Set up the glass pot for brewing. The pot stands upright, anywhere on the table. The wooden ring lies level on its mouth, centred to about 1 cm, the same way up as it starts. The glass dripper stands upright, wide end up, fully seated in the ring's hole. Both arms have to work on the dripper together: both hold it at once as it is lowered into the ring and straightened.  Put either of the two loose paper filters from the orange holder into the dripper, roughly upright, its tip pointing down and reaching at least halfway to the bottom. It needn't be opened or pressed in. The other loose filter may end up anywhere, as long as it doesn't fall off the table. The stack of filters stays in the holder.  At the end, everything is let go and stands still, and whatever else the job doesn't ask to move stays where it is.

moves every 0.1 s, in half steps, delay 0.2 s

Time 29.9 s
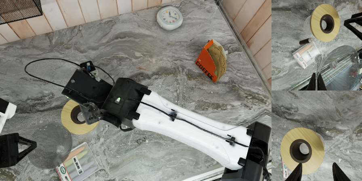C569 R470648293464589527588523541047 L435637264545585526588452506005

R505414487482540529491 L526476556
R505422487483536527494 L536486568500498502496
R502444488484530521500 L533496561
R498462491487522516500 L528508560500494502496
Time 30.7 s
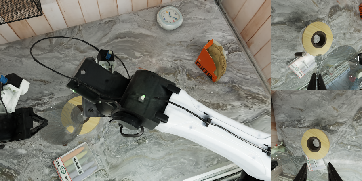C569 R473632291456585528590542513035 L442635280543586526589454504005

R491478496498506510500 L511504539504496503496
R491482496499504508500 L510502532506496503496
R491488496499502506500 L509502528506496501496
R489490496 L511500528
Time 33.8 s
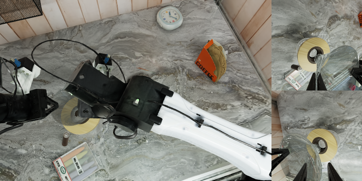C569 R468635291450582527587549509035 L445636290542586529589455505005

R501518508
R503512507
R503508507
R505508507
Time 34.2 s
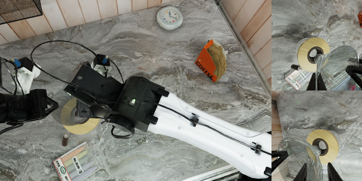C569 R467637291450583527587549509035 L445636290542586529589455505005

R504508503
R504506503
R502504502
hold
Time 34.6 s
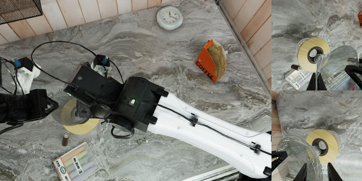C569 R467638291451583526587549509035 L445636290542586529589455505005

hold
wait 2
R500500500500500500465
R500500500500500500465
R502500500500500500487
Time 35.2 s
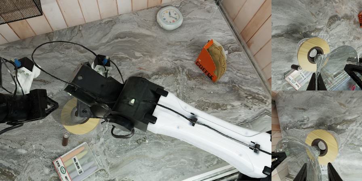C569 R467638291451583526587549509013 L445636290542586529589455505005

R498496500
R498496498
R498496498
R498508502502498498496 L500514502500502498496
R495518503505498495496 L497528504503502494496
R495530505505498495496 L497540504503502494496
R495536505505498495496 L499546504503502494496
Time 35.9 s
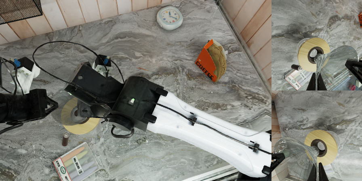C569 R467639292452584527587548507005 L445637290542586529589455506005

R495520507506498499496 L500528502
R495514507506498501496 L498522502
R495512505508498501496 L496518499
R495514505508498501496 L498520500
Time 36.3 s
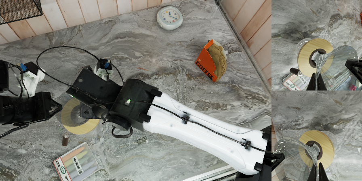C569 R468645292454585526589546506005 L445643290544585528588453506005

R495506503506498501496 L498512498
R497502504506498501496 L498508498
R498502502506498501496 L497508495
R498506502506498501496 L497512495
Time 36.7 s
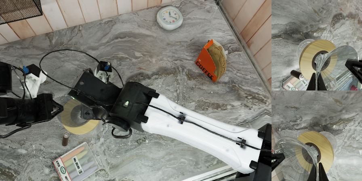C569 R467648292454585526589546506005 L445647291544585528588453506005

R498506502508498501496 L499512496
R498498502508498501496 L499504496
R500496500506498501496 L499502494
R500496498 L499502494
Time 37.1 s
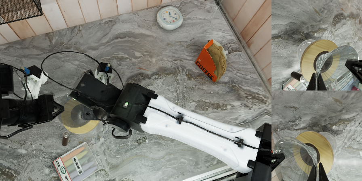C569 R467650293454585527588546507005 L445649291544585529588453506005

L499502492
L499502492
L499502492
L499502492
L501502494
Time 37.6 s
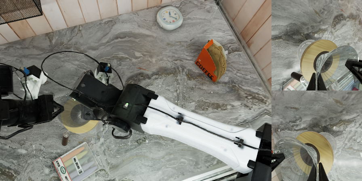C569 R467650293454584527588546508005 L445649291543585531588453506005

L501504494
L501502494
L501502494
L501502494
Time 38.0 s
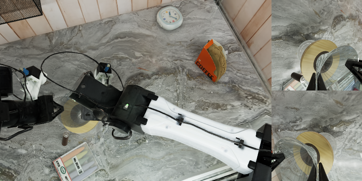C569 R467650293454584528588546508005 L445649291543584531588453505005

L501502494
R502498498500500500528 L501502494498502500528
R502498498500500500528 L503502494498502500527
R500496500500500500519 L501502496498500500519
R498490502 L497496506
R498490502 L497494508
R498490502 L497496508
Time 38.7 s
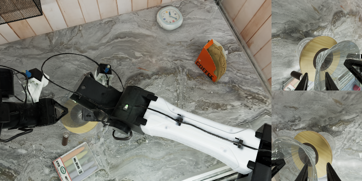C569 R467651293454585528589545509031 L445650289545585529588452503031

R507474495 L489480502
R518458491 L480466496
R532436483 L474444489
R540420479 L464430483
R561438491508500501500 L451436477
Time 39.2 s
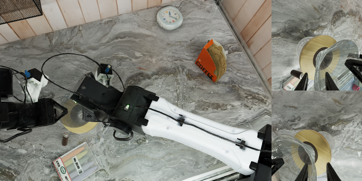C569 R469648291455585527589545509031 L444647289545585529588452505031

R579470504514498499500 L442450471
R585504514515498495500 L443466469
R583524525520498491500 L440478473
R578526541523500494500 L440488475498506500500
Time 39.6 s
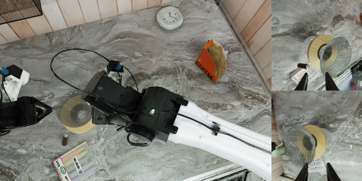C569 R480640288453583529588546513031 L434639286543584531588453506031

R579526545527498497500 L437496478498506500500
R552514538522498500500 L454506485496506499500
R550508540524498500486 L469512490496506497500
R554510540526498501486 L477512494496508497500
